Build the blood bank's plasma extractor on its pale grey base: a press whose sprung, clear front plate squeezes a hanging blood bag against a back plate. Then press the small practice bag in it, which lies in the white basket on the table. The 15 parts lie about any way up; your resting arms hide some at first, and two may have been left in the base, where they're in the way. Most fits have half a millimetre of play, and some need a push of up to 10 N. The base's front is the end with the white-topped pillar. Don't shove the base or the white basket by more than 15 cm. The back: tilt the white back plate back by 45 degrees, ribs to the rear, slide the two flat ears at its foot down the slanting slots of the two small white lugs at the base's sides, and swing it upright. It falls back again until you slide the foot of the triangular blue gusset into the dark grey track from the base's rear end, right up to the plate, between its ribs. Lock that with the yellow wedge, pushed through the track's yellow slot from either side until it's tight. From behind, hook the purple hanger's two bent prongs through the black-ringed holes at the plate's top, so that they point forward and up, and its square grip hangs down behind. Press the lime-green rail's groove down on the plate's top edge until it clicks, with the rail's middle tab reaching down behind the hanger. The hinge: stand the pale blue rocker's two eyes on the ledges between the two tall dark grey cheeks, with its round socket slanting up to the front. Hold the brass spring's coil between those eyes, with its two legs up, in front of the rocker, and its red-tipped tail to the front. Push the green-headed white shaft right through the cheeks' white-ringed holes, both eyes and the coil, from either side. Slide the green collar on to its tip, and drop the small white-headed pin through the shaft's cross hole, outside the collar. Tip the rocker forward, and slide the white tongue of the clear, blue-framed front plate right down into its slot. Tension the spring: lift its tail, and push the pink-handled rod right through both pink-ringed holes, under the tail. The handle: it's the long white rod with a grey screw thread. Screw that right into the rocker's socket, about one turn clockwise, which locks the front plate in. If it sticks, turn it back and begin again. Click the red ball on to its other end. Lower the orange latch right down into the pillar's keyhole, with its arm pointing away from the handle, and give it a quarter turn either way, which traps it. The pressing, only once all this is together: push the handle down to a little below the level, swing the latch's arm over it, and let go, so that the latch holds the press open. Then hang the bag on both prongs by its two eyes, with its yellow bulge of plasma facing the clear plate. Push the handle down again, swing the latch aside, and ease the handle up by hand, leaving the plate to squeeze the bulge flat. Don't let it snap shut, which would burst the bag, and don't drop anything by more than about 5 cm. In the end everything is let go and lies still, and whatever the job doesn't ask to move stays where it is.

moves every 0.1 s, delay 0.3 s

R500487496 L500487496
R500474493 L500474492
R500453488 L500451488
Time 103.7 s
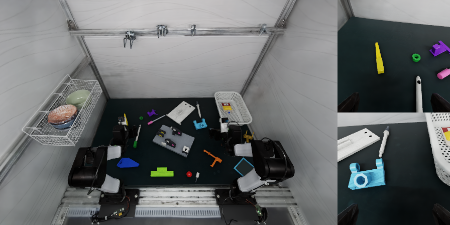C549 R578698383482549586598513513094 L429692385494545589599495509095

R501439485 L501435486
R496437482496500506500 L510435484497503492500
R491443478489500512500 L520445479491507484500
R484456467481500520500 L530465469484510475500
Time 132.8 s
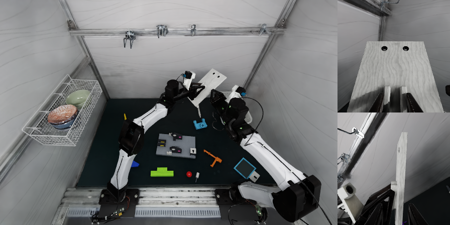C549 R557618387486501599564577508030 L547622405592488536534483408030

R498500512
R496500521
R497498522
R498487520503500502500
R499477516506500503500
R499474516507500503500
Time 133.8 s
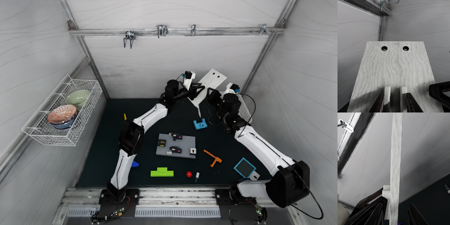C549 R555622396486507599565576504031 L547622405592488536534483408030

R500480511506500503500
R500479511506499503500
R500480508505499503500
R501480505505499503500
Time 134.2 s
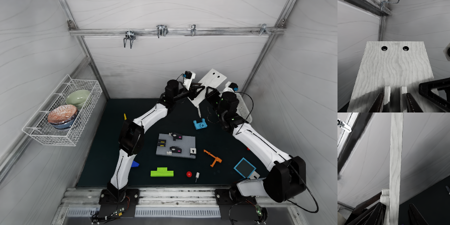C549 R554623399487507599565576504031 L547622405592488536534483408030

R501481503505500503500
R501482503505500502500
R501483502505500502500
R501483502505500502500
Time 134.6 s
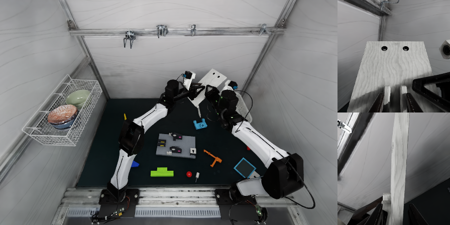C549 R554622401486506599565576504031 L547622405592488536534483408030

R501485502504500502500
R501490501503500502500
R500495501
hold
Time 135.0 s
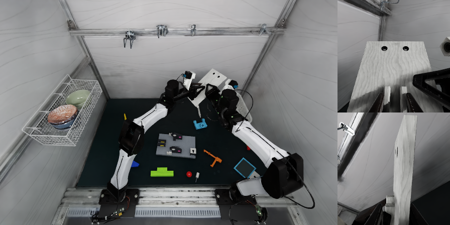C549 R554620401486504599564576506031 L547622405592488536534483408030

hold
hold
hold
R500501500500500500469
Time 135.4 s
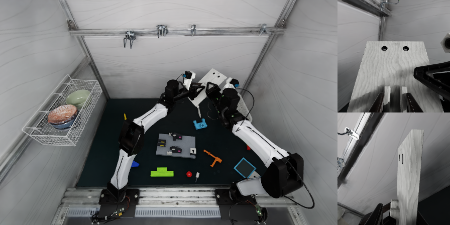C549 R555618401486501599563577508031 L547622405592488536534483407030

R500501500500500500470
R497498498501499500488 L500503500
R497497498501499500493 L501505500
R497497498501499500493 L501504499
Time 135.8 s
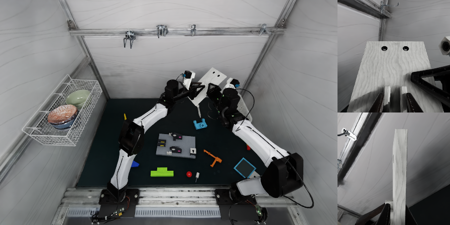C549 R556618402488502599563577506010 L547621405592486537534484408030

R497497498501499500493 L501505500
R497497498 L501504500
R497497498 L501504500
R497498498 L501504500
R498498498 L501504500
R498497498 L501504500
R498497498 L501504500
R498497498 L501503500
R498497499 L501503500
R498497499 L501503500
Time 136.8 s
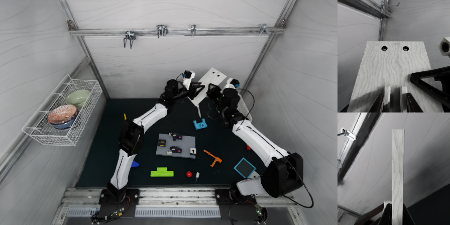C549 R556619402488503599563577506008 L547621405592487537534483408030

R498497499 L501503500
R498497499 L501503500
R499497499 L501503500
R499497499 L501503500
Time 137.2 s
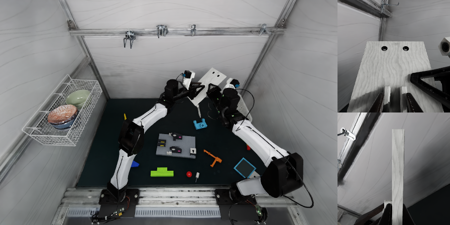C549 R556619402488503599563577506008 L546621405592487536534483408030

R499497499 L501503500
R499497499 L501503500
R499497499 L501503500
R499497499 L501502500
R499497499 L501502500
R499497499 L501502500
R499497499 L501502500
R499497499 L501502500500500500516
R499497499 L501502500500500500516
R499497499 L501502500500500500514
R503498500 L501499499
R503498500500501504493
R503498500500501504493
R502498500500501504493 L492500496
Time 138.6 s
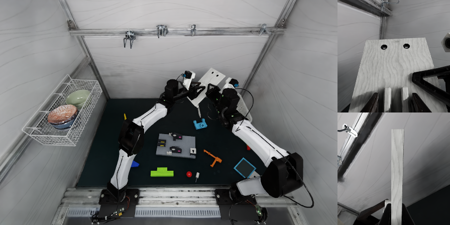C549 R555619402486502599566575507008 L546622405592489537535485408044

R502498500500501503493 L483502492
R503498500 L476502489
R504496500 L474499491
R505495501 L475495494
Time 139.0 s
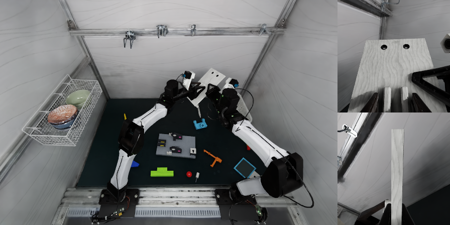C549 R554619402486503599565576507008 L546622405592488537535484408044

R505496501 L481492497
R506497501501503500493 L482491498
R506497501 L482489499502499498500
R506498501 L480489498
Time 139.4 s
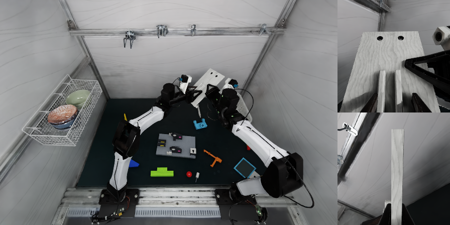C549 R554619401484503599563577508008 L542626401593490535533482407044

R505498501 L480488498502499498500
R504499501 L480486499503498498500
R503500501 L480485500503498497500
R502501501 L481484501503498497500
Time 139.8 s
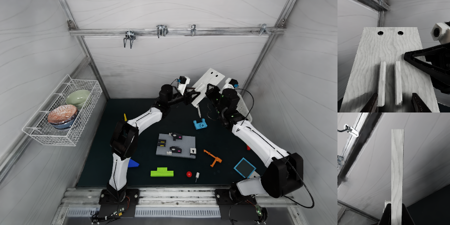C549 R554618401485502599563577508008 L539627399593491535533481407044

R501502501 L483482501504498497500
R500502501 L485481503504498496500
R500502501 L485480503504497496500
R500502501 L486480503504497496500
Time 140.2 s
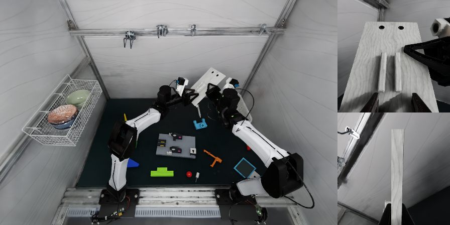C549 R554618401486501599563577508008 L537628398594492534532481407044

R500502501 L486480504504497496500
R500503500 L487480504504497496500
R500505500 L490482502504498497500
R499506501 L495486500504499498500
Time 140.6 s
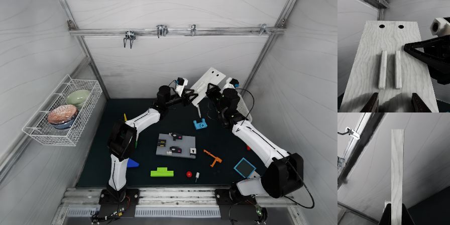C549 R554617401486501599563577509008 L537628398594492534532480407044

R500506501 L499492499
R500506501 L501497500
R500506501
R500506501
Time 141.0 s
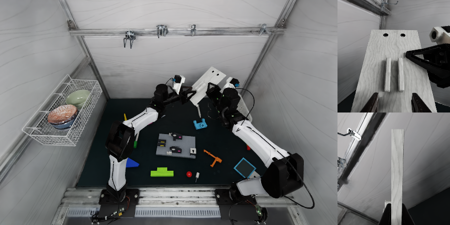C549 R554617401486500599563577509008 L534624399593488535533482407044

R500506501
R500506501
R500505500
R500504501
R500504501
R500503500
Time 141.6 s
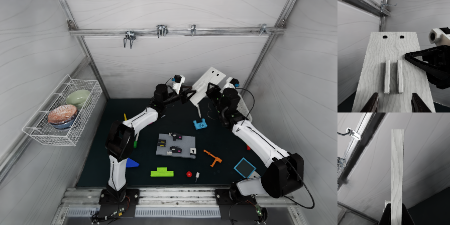C549 R554617401486501599563577508008 L533623399593488535533483407044

R500502500 L501502500
R500502500 L501503500
R500502500 L501503500
L501503501
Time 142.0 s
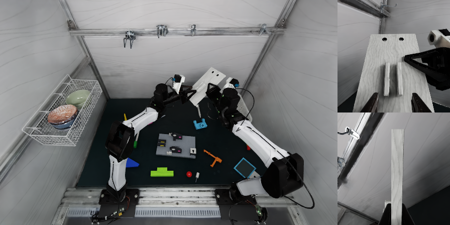C549 R554617401486501599563577508008 L533623399593487535533483407044

L501503501
R500502500 L500503501
R500502500 L500503501
R500502500 L500502501
R500502500 L487504496498499500500
R500502500 L473505492497498500500
L450506487493495501500
L432497485491492501500
R489501501501498492493 L423491482488488501500
R478503502501497485493 L424494480484486501500
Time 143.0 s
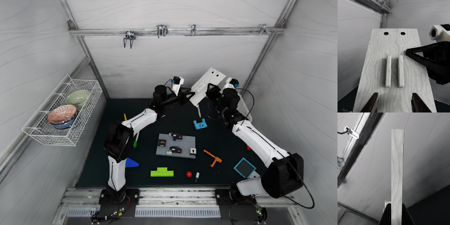C549 R554618401486502599563577508008 L532626398593490536534482408044

R462506502502494473493 L428508478478485502500
R448508503502492464493 L431521479473483503500
R442507501504491458493 L432532477469481503500
R443504499506491456493 L433538473467480502500
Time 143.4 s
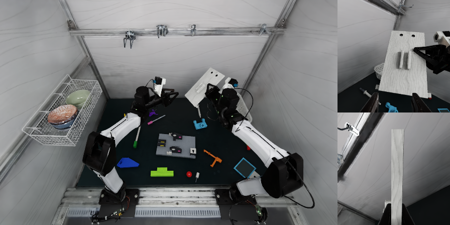C549 R552619401485503599568572509008 L506623394587497549547473416044

R445504496509491455493 L435542467467479502500
R446505495510491455493 L438545463467478501500
R446507492511490454493 L442549457467478501500
R446507490511490454493 L446552454467478500500
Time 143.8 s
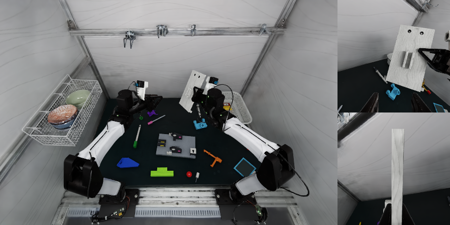C549 R533623401474509596588543520008 L483626386576512564562457435044

R446507487512489455493 L450554451468479500500
R446507485513489456493 L454555449468479499500
R447509483515488456493 L463552452471482499500
R447510481515488456493 L470548456474484498500
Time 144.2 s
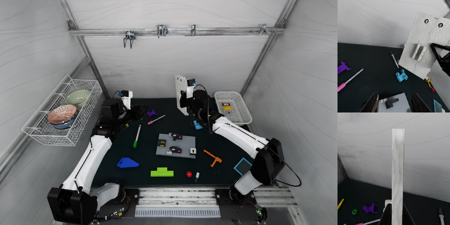C549 R515626398466515593594501534008 L465634374560531574575445463044

R448511478516487456493 L479542465479488498500
R449510476517487457493 L484536473483490499500
R451510474518486458493 L490527483488493499500
R453510474518487460493 L494520491491495499500
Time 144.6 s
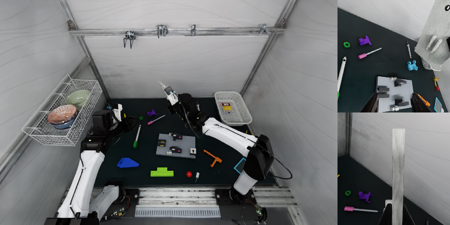C549 R500629392459519589582465545008 L454643361548546575579440486044

R460509476517488464493 L495515495494497499500
R466508478516490468493 L496512497495497499500
R475506484513492475493 L497511498496498499500
R481504489511495480493 L498510499497498499500
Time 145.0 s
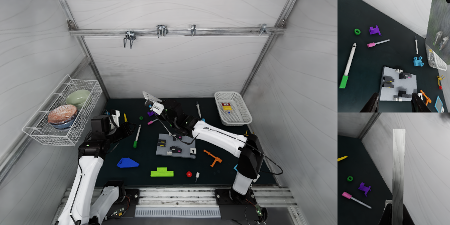C549 R481634383452524584549428549008 L450649355543555572580439499044

R488501495508497487493 L498509499497498499500
R493499498505499492493 L498505499
R495498500503500495493
R495498500502500497493
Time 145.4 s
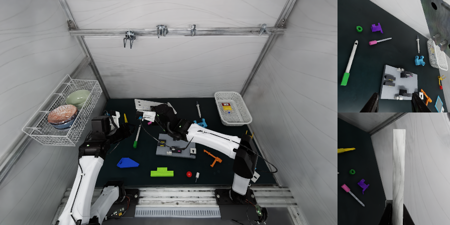C549 R474636377449527582526414544008 L450651355542557571579439501044

R495498500502501498493
R495499500
R496499500
R497500499
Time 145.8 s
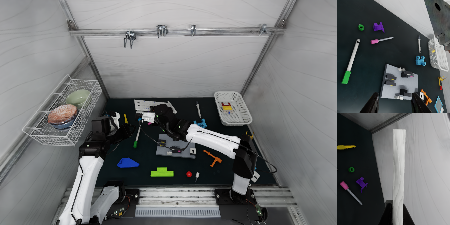C549 R473636377450527582522412542008 L449652355541557571579439503044

hold
hold
hold
hold
